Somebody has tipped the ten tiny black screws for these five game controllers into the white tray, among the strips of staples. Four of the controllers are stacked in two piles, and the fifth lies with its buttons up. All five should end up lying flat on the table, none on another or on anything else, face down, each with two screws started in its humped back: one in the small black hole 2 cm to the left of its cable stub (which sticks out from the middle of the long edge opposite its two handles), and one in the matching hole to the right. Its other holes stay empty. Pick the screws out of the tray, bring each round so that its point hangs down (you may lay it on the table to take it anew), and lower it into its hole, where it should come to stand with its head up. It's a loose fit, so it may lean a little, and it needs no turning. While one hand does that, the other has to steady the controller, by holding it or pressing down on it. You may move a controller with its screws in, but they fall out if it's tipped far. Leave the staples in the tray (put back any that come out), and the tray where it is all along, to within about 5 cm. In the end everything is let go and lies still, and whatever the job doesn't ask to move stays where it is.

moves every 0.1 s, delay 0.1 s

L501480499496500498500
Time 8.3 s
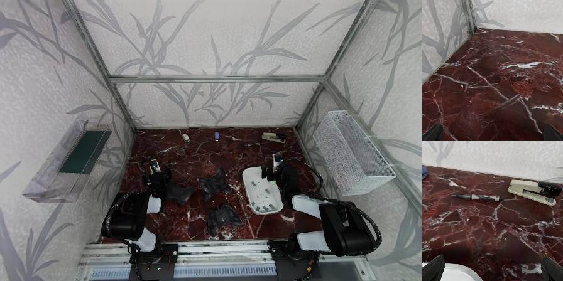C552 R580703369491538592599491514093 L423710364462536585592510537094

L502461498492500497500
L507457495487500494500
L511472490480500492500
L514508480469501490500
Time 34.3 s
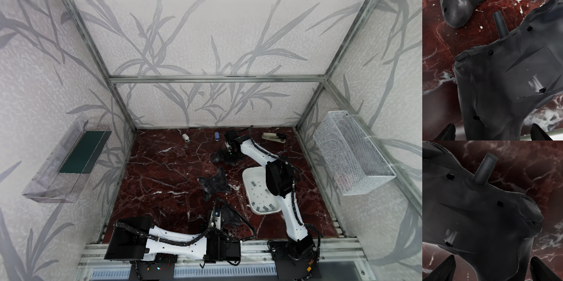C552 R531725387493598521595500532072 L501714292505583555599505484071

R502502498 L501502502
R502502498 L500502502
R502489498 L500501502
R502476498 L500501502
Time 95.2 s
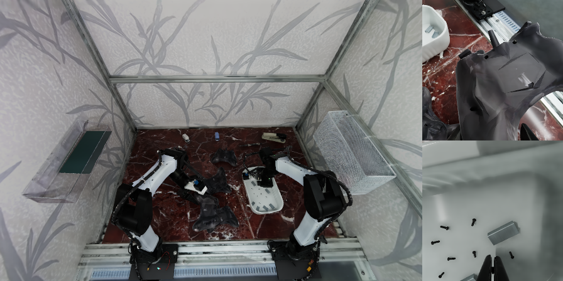C552 R564724349487599500501500600002 L489690316565562457446498416051

R491442494501500512500
R483440488501500518500
R476455475498499522500
R471469469496499525500
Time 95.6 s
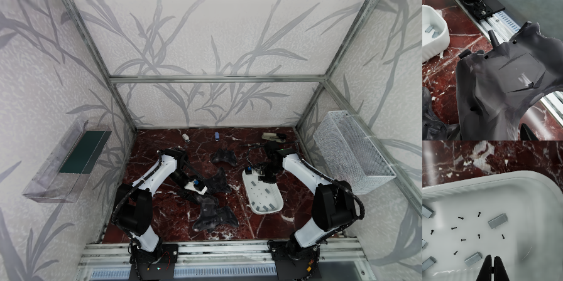C552 R561707348476597505501495600002 L489690316565562457446498416051

R467477469496499527500
R465481468496499528500
R464481470497499528500
R463480473498499529500
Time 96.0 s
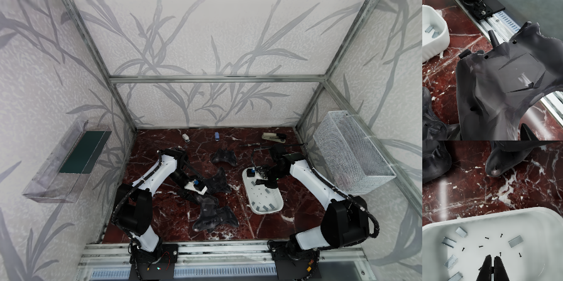C552 R554699338454589502499497600002 L489690316565562457446498416051

R461478476499500530500
R460477478499500531500
R460475479500500531500
R460474480500500531500
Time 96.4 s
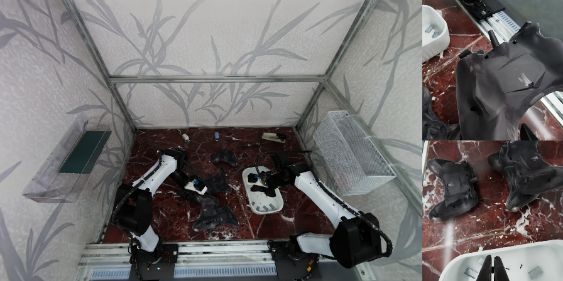C552 R545693328433575500499499600002 L489690316565562457446498416051

R460472480500500531500
R460471481500499532500
R461470483500499532500
R462468484501500532500
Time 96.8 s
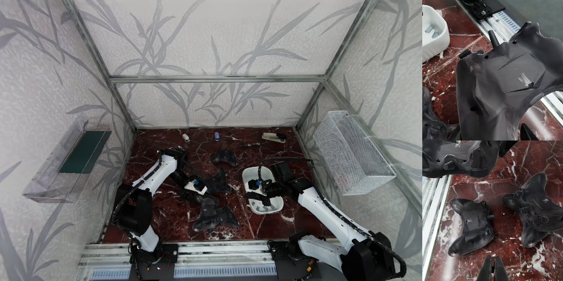C552 R535688318416555499498498600002 L489690316565562457446498416051

R463467486501500531500
R465466489502500529500
R471467495502500525500
R474471501503501521500
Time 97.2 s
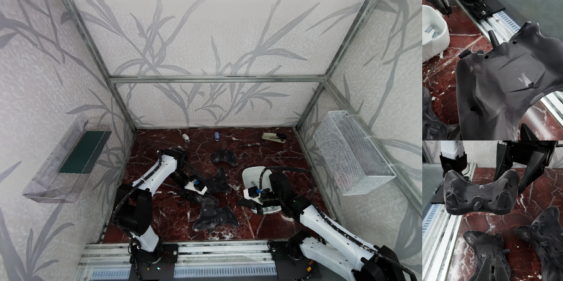C552 R525684310406533497497500600001 L489690316565562457446498416051

R477475504504502518500
R479480505504502515500
R482485507504503512500
R500500500500500500500
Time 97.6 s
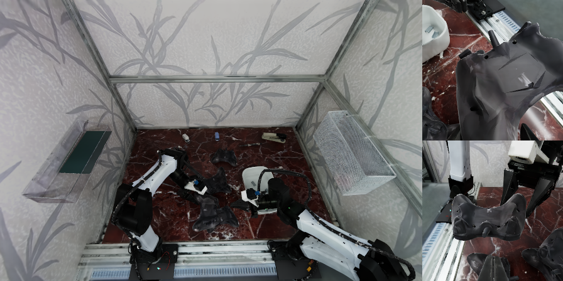C552 R519681307402520495495501600000 L489690316565562457446498416051

R500500500500500500500
hold
R498497502
R498497504
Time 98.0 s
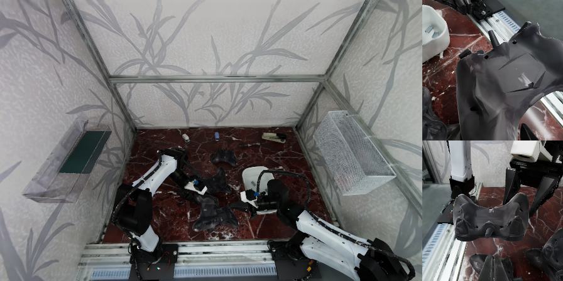C552 R519681306402521495495502600000 L489690316565562457446498416051

R498497504
R498496504
R498496504
R498496504
R498495503502500502500
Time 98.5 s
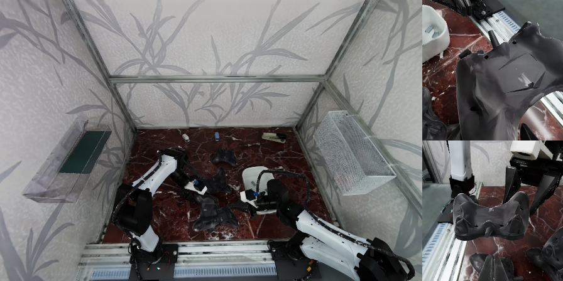C552 R518682307402521495495503600000 L489690316565562457446498416051

R498495502502500502500
R499495501
R499496501
R500498501
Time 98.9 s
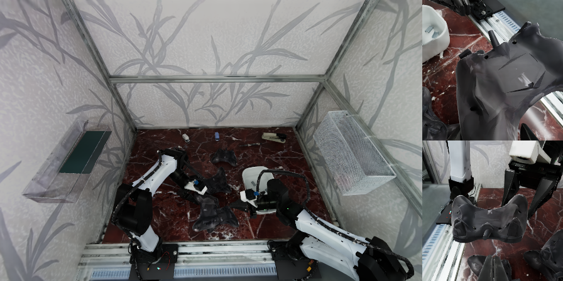C552 R518681307402520495495501600000 L489690316565562457446498416051

hold
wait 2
R489492503503502506500
R478485506505503513500
R481487506505504512500
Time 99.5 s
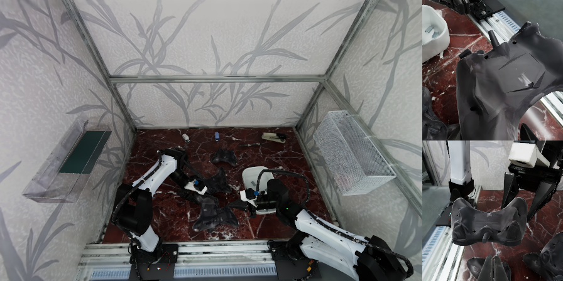C552 R516680307402517495495500600000 L489690316565562457446498416051

R490492506503505508500
R499492506503505505500
R501496504502504503500
R501501502501503501500
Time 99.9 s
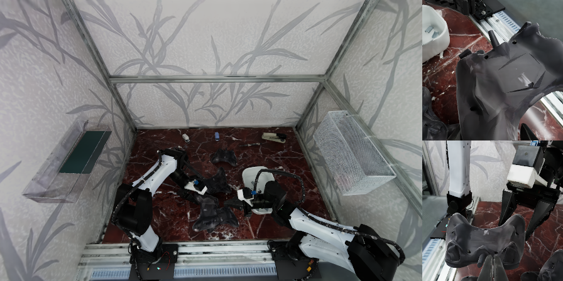C552 R512677308400509496495497600000 L489690316565562457446498416051

R501503501
R502505501
R501504500
R501502500
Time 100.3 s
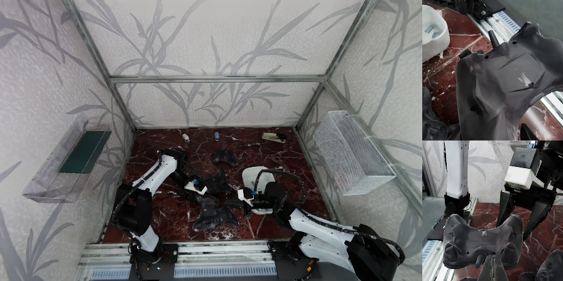C552 R512677308400508498497497600000 L489690316565562457446498416051

hold
hold
hold
hold
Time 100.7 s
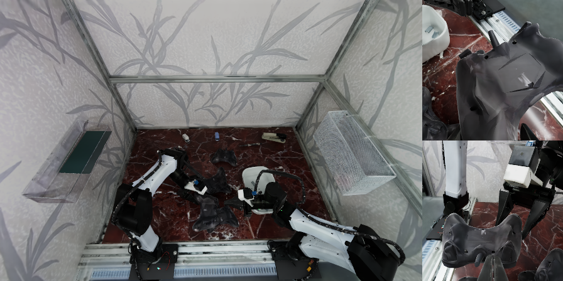C552 R513677309400508499498496600000 L489690316565562457446498416051

hold
R511506507500500492514
R521511515500499485506
R530515521500499478505
R532518520500497475500
R534527513497495472505
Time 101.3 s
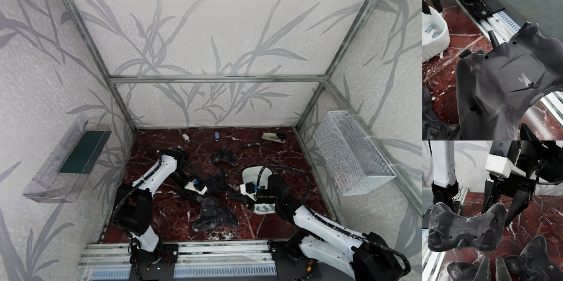C552 R518677316402520504503492600005 L489690316565562457446498416051

R536534508494494470500
R537536506493494470500
R538533504493494471500
R539531505494494471505
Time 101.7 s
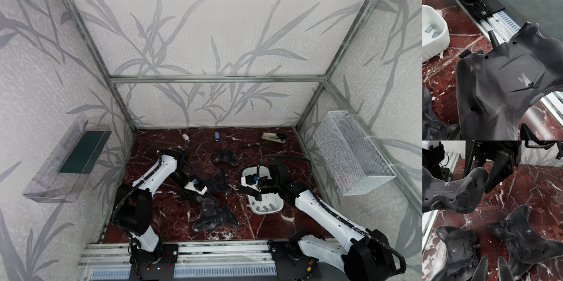C552 R528683325411545505501490600008 L489690316565562457446498416051

R540528506494495471505
R541527507495496471506
R541525507495496471500
R542524508494497471505
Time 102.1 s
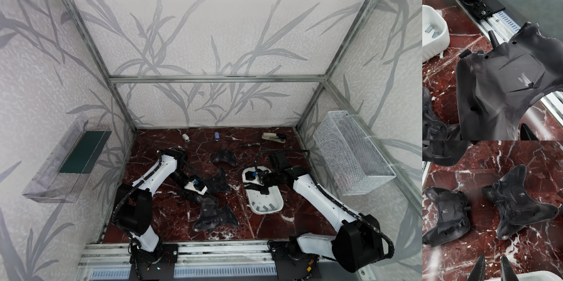C552 R538689332426567505497490599015 L489690316565562457446498416051

R542523509494497471500
R543523510494498471500
R543523510494498471500
R542527509494498472505
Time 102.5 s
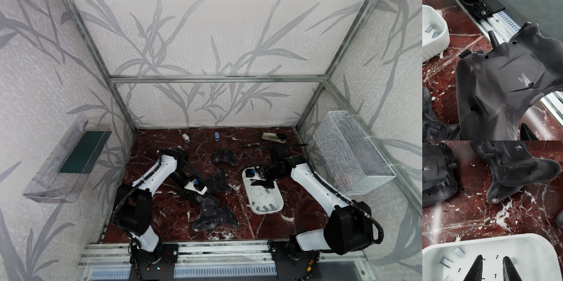C552 R548695339446584505494490599018 L489690316565562457446498416051

R541531509494498472505
R531524502494499479500
R524529499494499483500
R518533498495499486500
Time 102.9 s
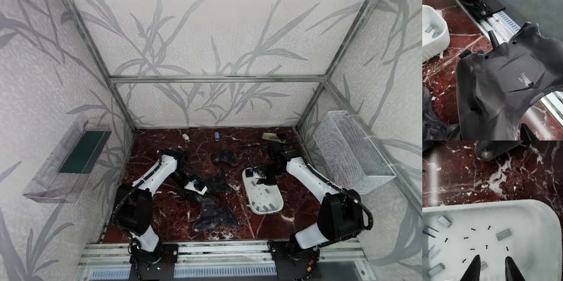C552 R557703345467594505492491599023 L489690316565562457446498416051

R515540497494499487500
R513535494494499490500
R508530493494499492500
R505525493496499494500
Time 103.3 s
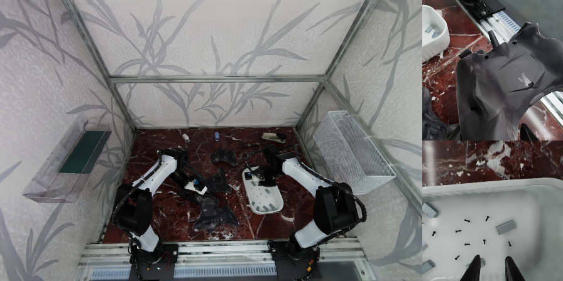C552 R561712346478597505491493599023 L489690316565562457446498416051

R503526491495499495500
R504526489494499495500
R504522490493500496500
R503519490494500497500
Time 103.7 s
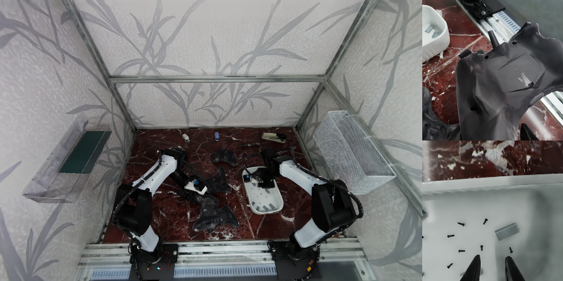C552 R562718347482598507490491599023 L489690316565562457446498416051

R503518489493500497500
R503517487493500497500
R503517487492500497500
R503517487492500497500
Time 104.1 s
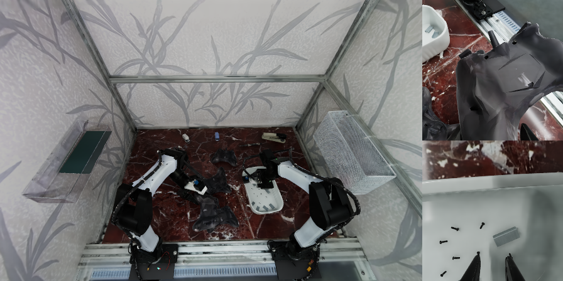C552 R561721348483598508490490599023 L489690316565562457446498416051

R504514487492501497500
R504511486492500498500
R504509485492500498500
R503508485492500498500
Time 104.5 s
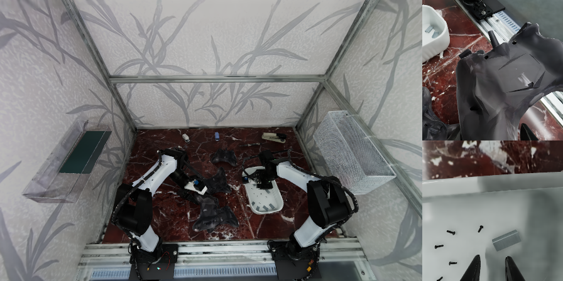C552 R561723348484598508490490599023 L489690316565562457446498416051

R504508485492500498500
R504508484492500498500
R503508485492500498500
R503505488494500499500
R502503492496500499500
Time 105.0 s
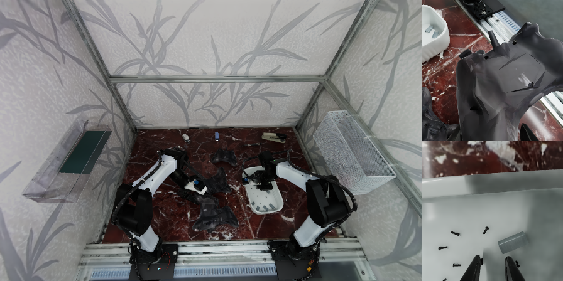C552 R562725346485599504490494599023 L489690316565562457446498416051

R501500495
R500500498
hold
hold
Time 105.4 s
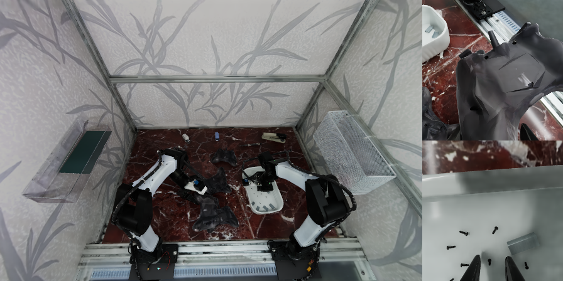C552 R562725345485599502490497599023 L489690316565562457446498416051

hold
R500501500500500500496
R500503499
R500504499499500500491
R500505500498500500493
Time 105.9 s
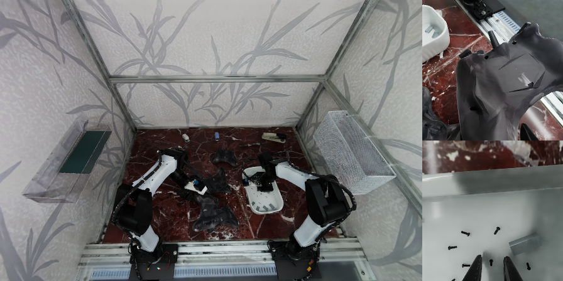C552 R563726344486599501490498599018 L489690316565562457446498416051

R500503502
R500501502
R499498503
R499498504
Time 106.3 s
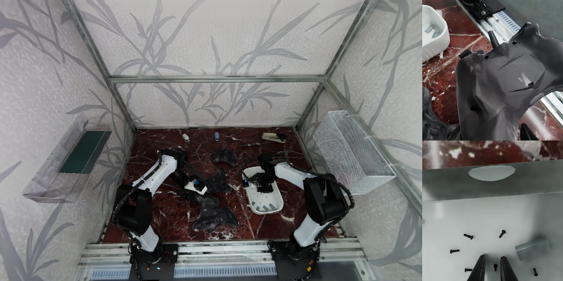C552 R563727343486599499490500599014 L489690316565562457446498416051

R499498504
R499498504
R499500504
R499502503500500500500
R499502504
R499501504
R499501504
R499501504
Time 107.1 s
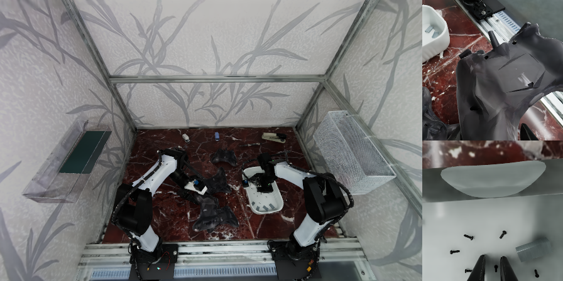C552 R563728343487599498490501599013 L489690316565562457446498416051

R499501504
R499501504
R499501504
R499501504
R499501503
R500501502
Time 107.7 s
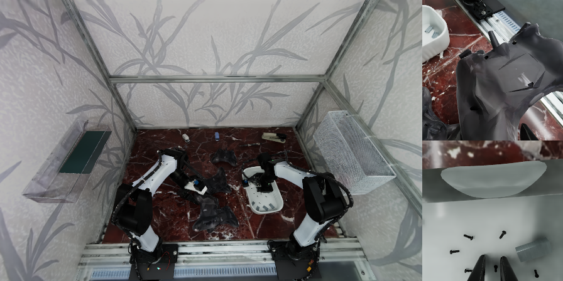C552 R563728343487599498490501599013 L489690316565562457446498416051

hold
R500500502
R499499502
R500499502
R500499502
R500499501501500500488
R500499501501500500488
hold
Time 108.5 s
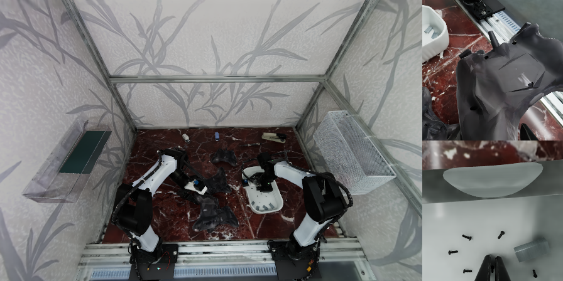C552 R562728344486599498490500599003 L489690316565562457446498416051

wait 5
R500492499
R500486499
R500486500
R500486501
R500487500
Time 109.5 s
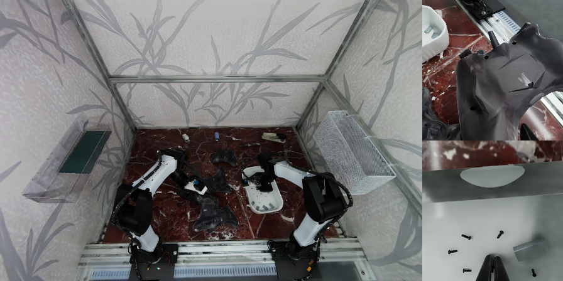C552 R562727344486599499490500599002 L489690316565562457446498416051

R501488499
R501489499
R501489499
R500490500
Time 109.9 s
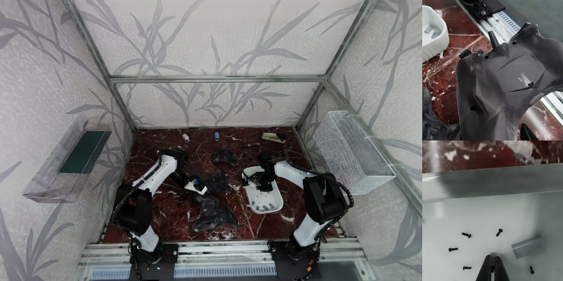C552 R562726344486599499490500599002 L489690316565562457446498416051

R500494500
R501498499
R501501498
hold
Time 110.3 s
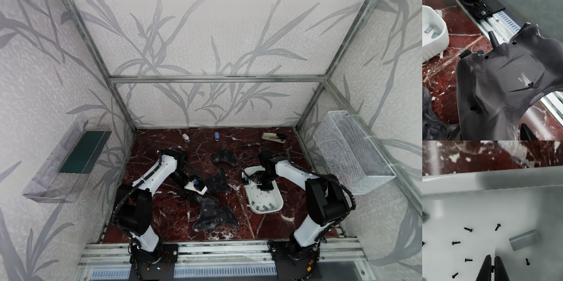C552 R562724345486599499490499599002 L489690316565562457446498416051

hold
hold
R499479500500500503500
R499456499500500505499
R490443494500500512500
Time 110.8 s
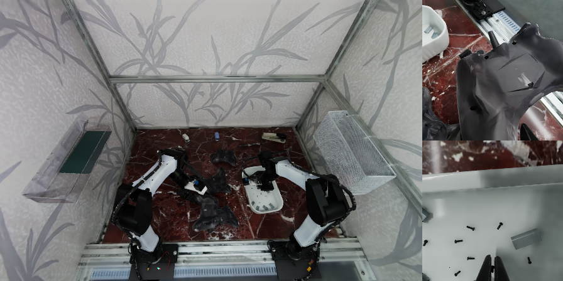C552 R563722344486599499490500599002 L489690316565562457446498416051

R482441486499500519499
R475457473496499524500
R469470468494499526499
R465477469494499528499
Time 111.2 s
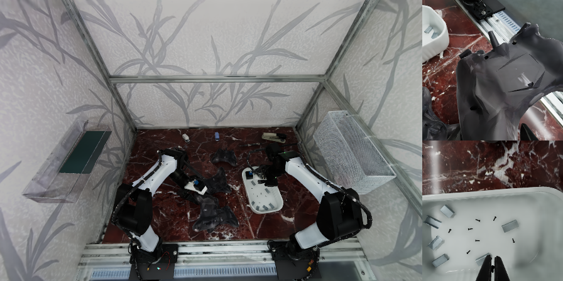C552 R559704342471596504491494599002 L489690316565562457446498416051

R464481468494499529500
R462482470495499530500
R461480472496500531499
R460478475497500532500
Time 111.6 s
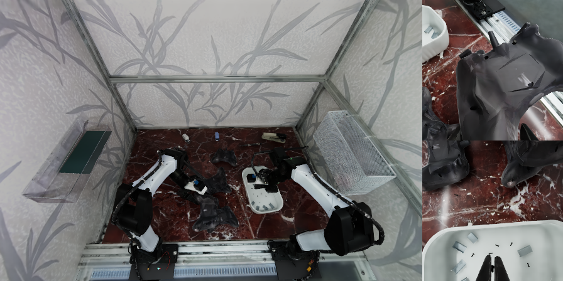C552 R551698333449586500491496600002 L489690316565562457446498416051

R459476477498500532500
R458475479498500533500
R459473479498500533500
R460472480498500533500
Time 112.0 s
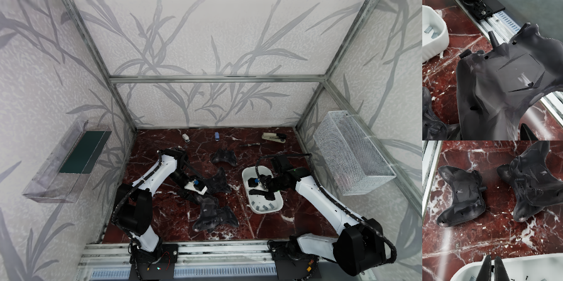C552 R542693324429570499494495600002 L489690316565562457446498416051

R460470481499500533499
R460469482499500534499
R461467483500500534499
R462466486500500533499
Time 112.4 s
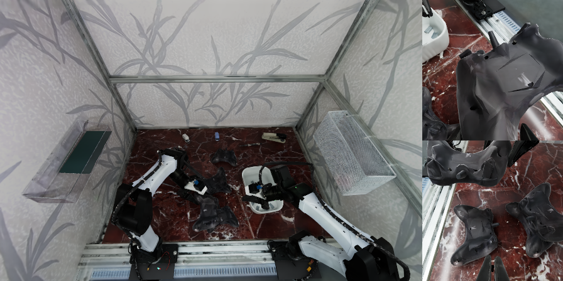C552 R532688315413549499496496600002 L489690316565562457446498416051

R465464489501499531499
R471465494502499526500
R474469498503500522499
R477474500504500518500
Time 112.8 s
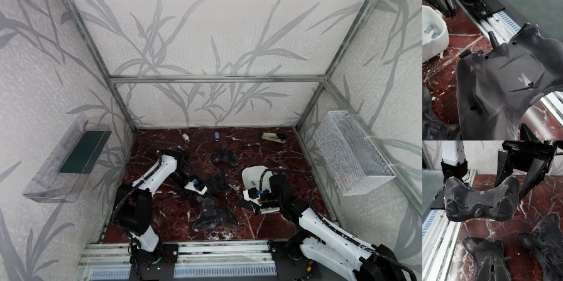C552 R523684310404528498498499600002 L489690316565562457446498416051

R479480501504500515500
R483485504504501513500
R486487504504502511500
R487488503505502510499
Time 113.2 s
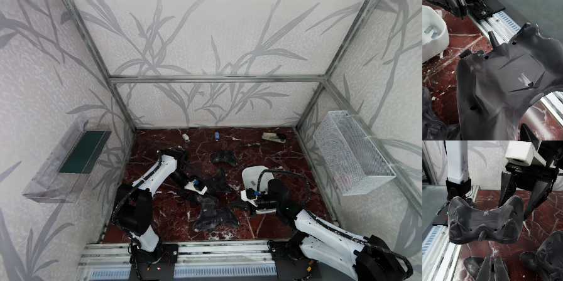C552 R518681308402517497497499600002 L489690316565562457446498416051

R488488502505502510500
R488489502504501509499
R491490502504501508499
R493490502504501507499
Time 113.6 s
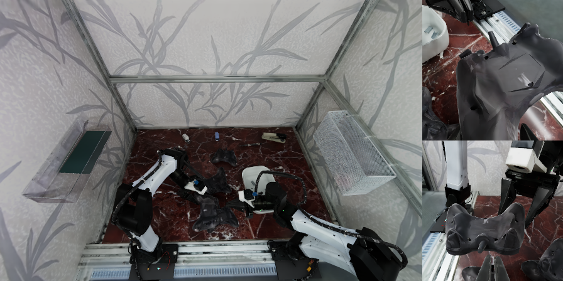C552 R514681308401513498497499600002 L489690316565562457446498416051

R496490502505501506499
R498493501504501505499
R499494501504501504500
R499495501503500504499
